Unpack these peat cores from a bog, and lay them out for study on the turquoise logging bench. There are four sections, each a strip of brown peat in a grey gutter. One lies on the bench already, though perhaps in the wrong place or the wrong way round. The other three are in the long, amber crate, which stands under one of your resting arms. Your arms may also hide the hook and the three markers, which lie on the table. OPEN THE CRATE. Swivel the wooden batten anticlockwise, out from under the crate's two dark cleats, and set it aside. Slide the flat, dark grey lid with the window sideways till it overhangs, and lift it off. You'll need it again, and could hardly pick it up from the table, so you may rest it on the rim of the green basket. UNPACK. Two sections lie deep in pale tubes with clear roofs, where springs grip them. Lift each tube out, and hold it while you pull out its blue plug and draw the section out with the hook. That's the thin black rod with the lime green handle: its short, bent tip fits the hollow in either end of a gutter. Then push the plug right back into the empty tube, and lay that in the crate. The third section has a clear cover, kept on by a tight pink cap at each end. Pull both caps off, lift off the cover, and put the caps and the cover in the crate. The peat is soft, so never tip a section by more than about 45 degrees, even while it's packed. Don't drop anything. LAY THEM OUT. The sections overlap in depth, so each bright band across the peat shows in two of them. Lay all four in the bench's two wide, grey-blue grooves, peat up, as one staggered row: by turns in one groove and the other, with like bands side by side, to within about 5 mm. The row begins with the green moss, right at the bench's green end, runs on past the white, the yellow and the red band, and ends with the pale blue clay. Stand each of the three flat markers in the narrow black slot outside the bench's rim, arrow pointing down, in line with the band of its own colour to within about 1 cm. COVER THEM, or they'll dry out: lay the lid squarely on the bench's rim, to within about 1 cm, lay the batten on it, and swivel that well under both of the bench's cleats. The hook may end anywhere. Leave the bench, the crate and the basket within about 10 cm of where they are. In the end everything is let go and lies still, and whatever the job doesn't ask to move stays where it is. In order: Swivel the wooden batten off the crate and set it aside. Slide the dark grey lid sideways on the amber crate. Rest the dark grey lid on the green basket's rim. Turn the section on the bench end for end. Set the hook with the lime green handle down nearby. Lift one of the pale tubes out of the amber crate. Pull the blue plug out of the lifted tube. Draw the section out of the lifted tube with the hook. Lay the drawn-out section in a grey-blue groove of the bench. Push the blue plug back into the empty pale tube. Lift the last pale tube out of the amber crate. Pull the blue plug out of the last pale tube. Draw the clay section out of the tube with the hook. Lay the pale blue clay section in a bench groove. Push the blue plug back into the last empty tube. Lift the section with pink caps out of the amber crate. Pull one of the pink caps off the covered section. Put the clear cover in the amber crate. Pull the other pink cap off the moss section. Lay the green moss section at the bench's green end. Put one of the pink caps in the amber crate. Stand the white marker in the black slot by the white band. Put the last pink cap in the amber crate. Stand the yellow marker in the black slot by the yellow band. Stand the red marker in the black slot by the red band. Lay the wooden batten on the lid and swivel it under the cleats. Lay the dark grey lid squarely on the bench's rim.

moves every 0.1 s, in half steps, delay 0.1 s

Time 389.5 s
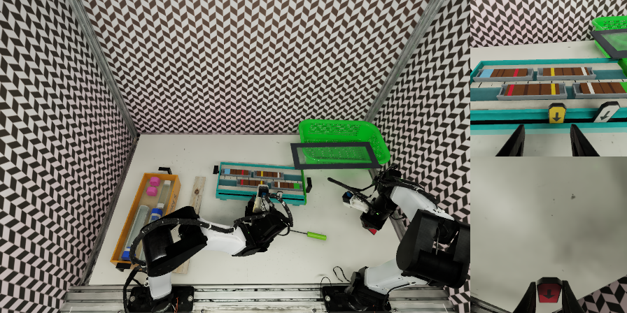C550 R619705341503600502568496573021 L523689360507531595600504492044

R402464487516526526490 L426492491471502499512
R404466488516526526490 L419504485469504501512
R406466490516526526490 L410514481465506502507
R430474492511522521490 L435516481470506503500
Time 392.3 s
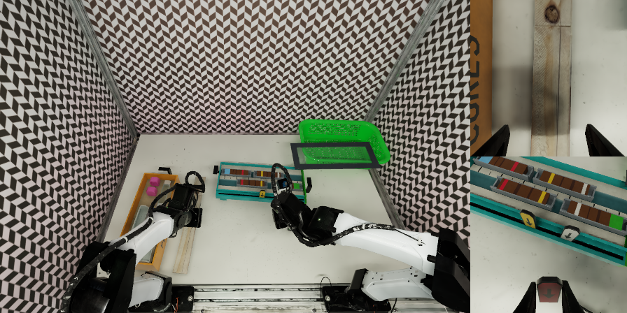C550 R538685350485570569596495526021 L458711351500589546600504492069

R423430556549536520490 L509496504503506497500
R423432558549534520490 L507496504503504497500
R423432558549534518490 L505496503
R427434557547534517490 L504498501
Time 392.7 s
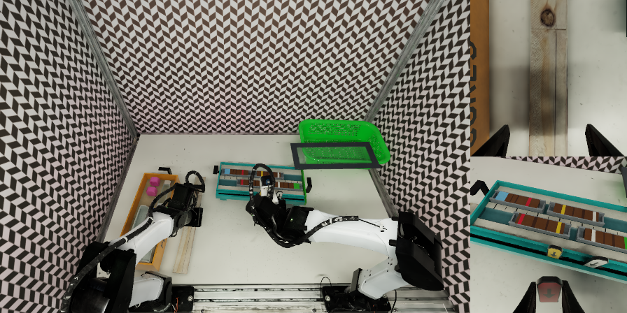C550 R525683356492557582599494515021 L459710351502588547600502491069

R429440557548532515490
R433446558548532515490
R440450556544530512490
R460452540536524513490
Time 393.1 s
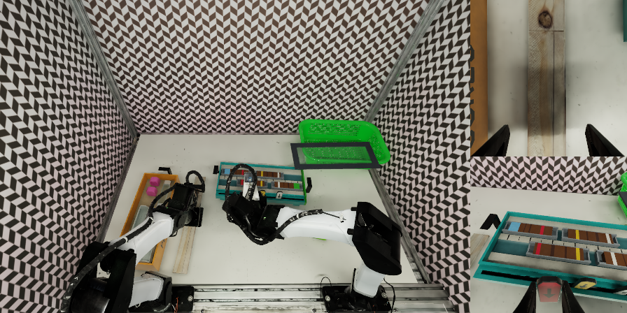C550 R512681365500543591600494503021 L459710351503588547599502490069

R478466526530518511490
R491478512524514510490
R489492510521512509490
R493502504515510506490
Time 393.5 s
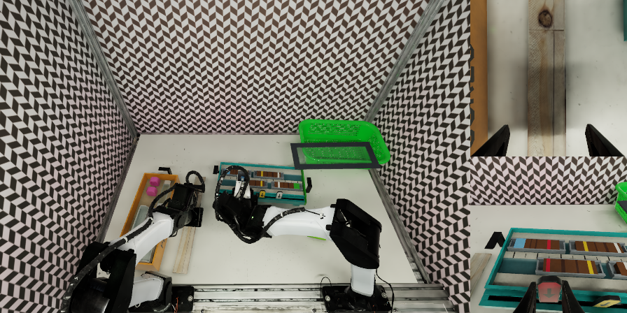C550 R508681369505534594600497496021 L459710351503588547599502490069

R495494503513508505490
R500490500511508505490
R502490499511508505490
R502498499510506502490
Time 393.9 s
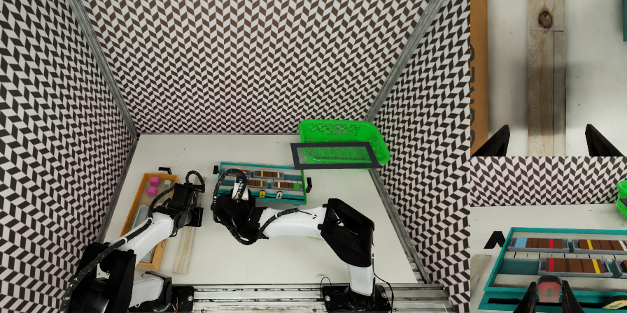C550 R506684370505532595600498495021 L459710351503588547599502490069

R502504499510506502490
R505506497510506502490
R505504497510506502490
R505496497510506502490
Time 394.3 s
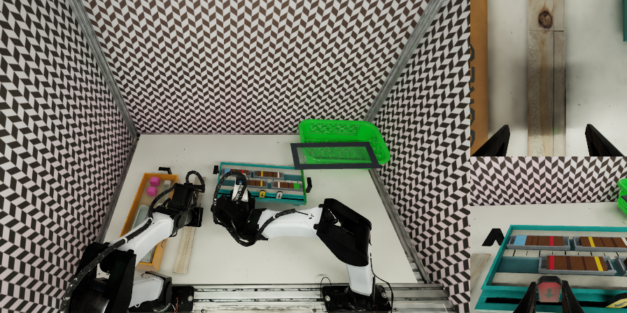C550 R506687370506531595600498495021 L459710351503588547599502490069

R502488499510506502490
R502484499510506502490
R505484497508506500490
R505486497508506500490
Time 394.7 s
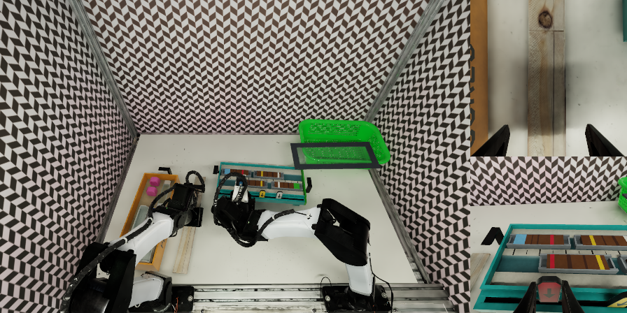C550 R506687370505531595600499495021 L459710351503588547599502490069

R505486497508506500490
R502488499506504499490
R502492499
R502496500
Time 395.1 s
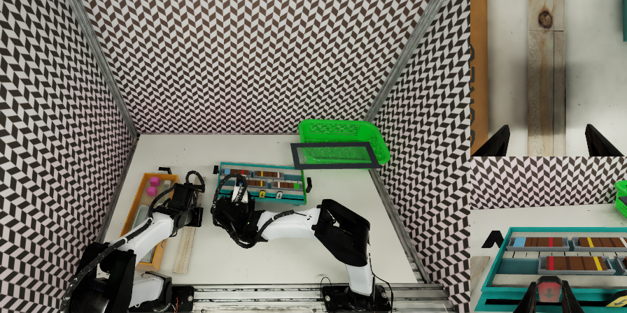C550 R506686369507528596600499493021 L459710351503588547599502490069

hold
hold
hold
hold
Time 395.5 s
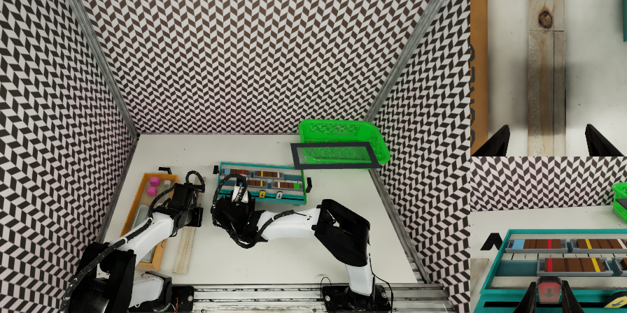C550 R507685369508527596600499492021 L459710351503588547600502490069

R499504498 L500510502
R499506496 L498522501500502500500
R499506496 L499530504
R499506496 L501532504
R500506498 L502526509
R500504500 L502520511
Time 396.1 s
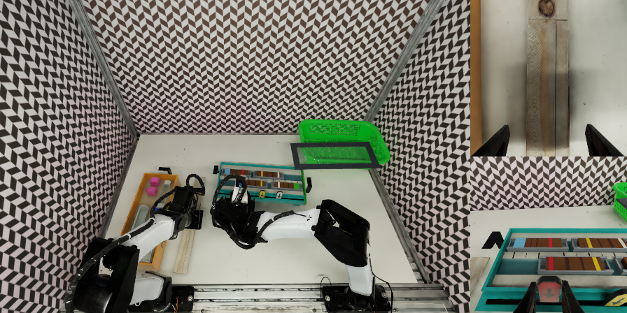C550 R506686369507527596600499493021 L459714350502589546600502490069

R502504500 L502518511
R502504500 L502520509
L503520507
L503518507
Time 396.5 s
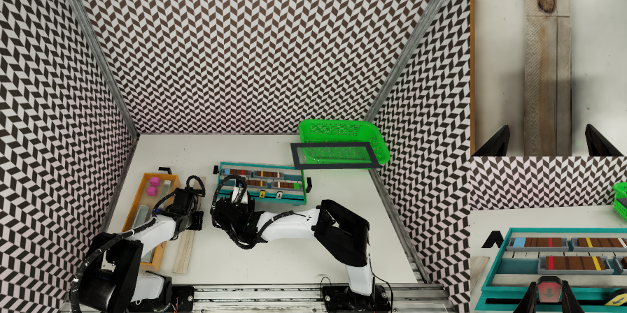C550 R506686369507528596600498493021 L459717351503588547600502491069

L503512507
L503508507
L501506504
L501506502
